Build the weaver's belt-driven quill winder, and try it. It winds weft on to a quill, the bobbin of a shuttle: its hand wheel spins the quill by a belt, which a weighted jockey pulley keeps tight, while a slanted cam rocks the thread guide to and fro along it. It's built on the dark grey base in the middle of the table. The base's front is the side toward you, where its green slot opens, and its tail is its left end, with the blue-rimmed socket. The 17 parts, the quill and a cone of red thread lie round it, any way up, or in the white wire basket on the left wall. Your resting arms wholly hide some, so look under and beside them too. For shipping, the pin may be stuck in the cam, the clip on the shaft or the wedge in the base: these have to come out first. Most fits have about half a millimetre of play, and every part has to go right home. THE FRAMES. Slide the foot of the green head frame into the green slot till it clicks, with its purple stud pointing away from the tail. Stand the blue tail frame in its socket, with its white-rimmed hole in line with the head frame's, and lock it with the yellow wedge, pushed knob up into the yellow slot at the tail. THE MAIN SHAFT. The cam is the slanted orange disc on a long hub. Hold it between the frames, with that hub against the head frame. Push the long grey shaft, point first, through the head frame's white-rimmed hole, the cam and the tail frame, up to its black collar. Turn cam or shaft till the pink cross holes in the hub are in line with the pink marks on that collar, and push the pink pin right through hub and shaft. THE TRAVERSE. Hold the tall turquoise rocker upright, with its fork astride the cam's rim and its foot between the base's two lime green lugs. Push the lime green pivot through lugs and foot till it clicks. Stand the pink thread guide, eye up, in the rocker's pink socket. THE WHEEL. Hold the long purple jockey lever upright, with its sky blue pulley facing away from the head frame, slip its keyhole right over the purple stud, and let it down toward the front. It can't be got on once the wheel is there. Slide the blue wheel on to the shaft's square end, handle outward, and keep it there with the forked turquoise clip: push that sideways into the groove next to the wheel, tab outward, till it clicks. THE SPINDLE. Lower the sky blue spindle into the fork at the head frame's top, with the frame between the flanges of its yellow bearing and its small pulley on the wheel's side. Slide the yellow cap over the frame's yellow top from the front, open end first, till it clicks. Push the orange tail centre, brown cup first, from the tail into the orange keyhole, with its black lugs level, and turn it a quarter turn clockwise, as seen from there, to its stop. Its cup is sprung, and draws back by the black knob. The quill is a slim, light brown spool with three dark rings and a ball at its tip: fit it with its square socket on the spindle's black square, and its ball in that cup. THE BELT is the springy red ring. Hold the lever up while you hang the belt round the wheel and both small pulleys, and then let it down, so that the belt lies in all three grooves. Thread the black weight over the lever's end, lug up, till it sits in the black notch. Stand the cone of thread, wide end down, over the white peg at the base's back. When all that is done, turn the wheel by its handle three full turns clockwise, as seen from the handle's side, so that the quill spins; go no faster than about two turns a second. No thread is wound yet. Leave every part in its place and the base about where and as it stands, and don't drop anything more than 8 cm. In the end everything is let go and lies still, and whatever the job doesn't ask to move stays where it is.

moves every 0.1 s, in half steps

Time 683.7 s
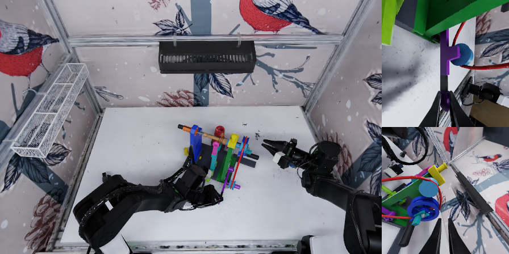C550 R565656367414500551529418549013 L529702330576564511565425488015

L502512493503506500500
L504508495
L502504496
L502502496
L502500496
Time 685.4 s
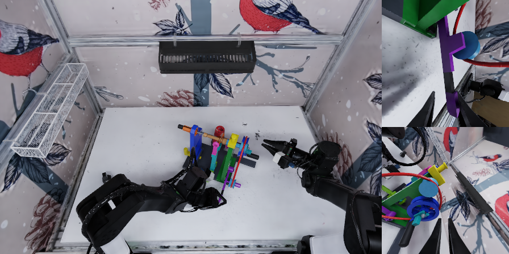C550 R565656367414500551529418549013 L530703328577563508563424485034

L493502513501494502500
L494502512
L495502509
L496502508
L496502508
L495502506
L496502505
L497502502
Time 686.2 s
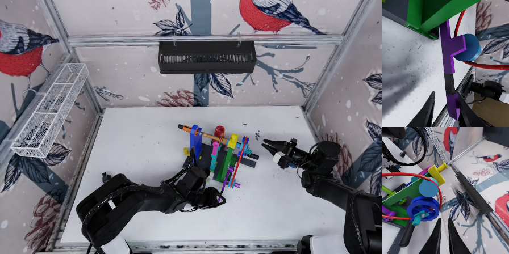C550 R565656367414500551529418549013 L529704329577563509564424486034

hold
hold
hold
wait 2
L492482503
L482468506
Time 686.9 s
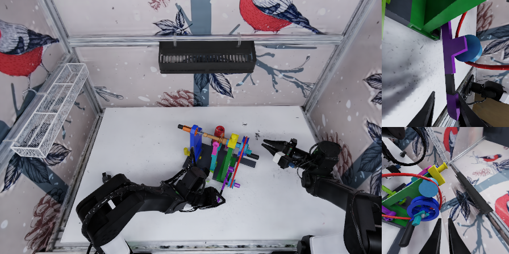C550 R565656367414500551529418549013 L528704329576564510565425487034

L465450507502498499505
L454434503504500499505
L431440515514496502500
L410460527518494507500
L380488547527484515500
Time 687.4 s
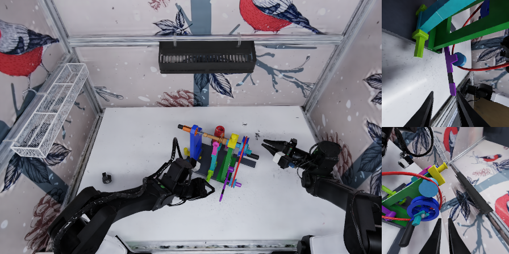C550 R565656367414500551529418549013 L516694337575562522566426487039

L364502562534478522500
L348506564542472528500
L340504565548470533500
L333504555549468541500
L330504548547468545500
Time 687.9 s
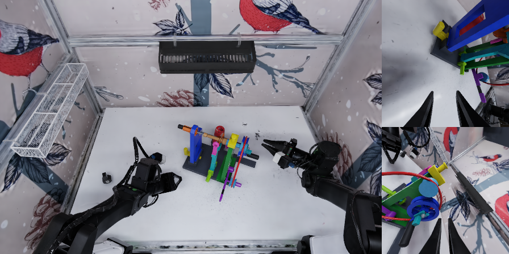C550 R565656367414500551529418549013 L483697349554565553580441491039

L326502536545466551500
L323500525543466556500
L322498511538464559500
L322498501533462563500
L323496490528462562500
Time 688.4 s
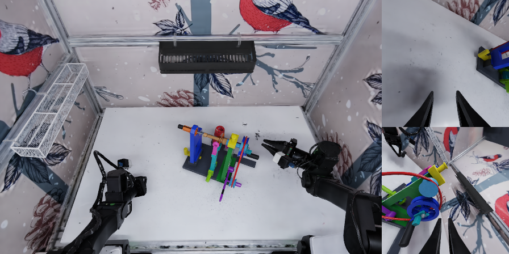C550 R565656367414500551529418549013 L446702351513564576595470509039

L327492484523460563500
L343482487519464558500
L363472492517468552500
L395466505517478542500
L421470513514484532500
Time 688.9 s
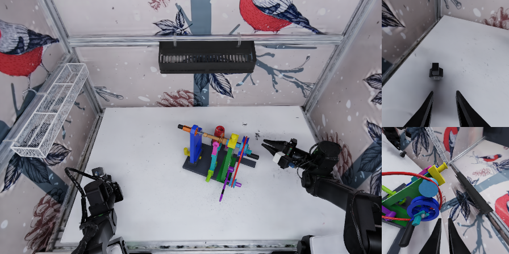C550 R565656367414500551529418549013 L418704347475558578594495534039

L454478523513494523500
L471480528511498517500
L485482529510502513500
L489480531511502511500
L491476527512504509500
